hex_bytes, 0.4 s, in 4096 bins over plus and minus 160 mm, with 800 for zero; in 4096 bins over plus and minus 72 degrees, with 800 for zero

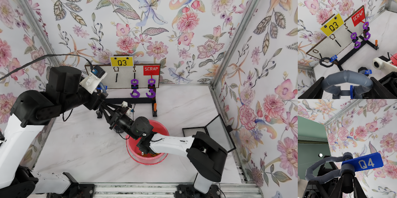R -181 512 389, -78 -36 50, -53 81 -24, 17. L -195 440 416, 27 54 80, 78 36 -51, 75. Camera 880, 1 77 64, 100 -1 0

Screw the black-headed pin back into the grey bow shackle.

7FA80A7D77FD8037FED25800800800800800800A5B
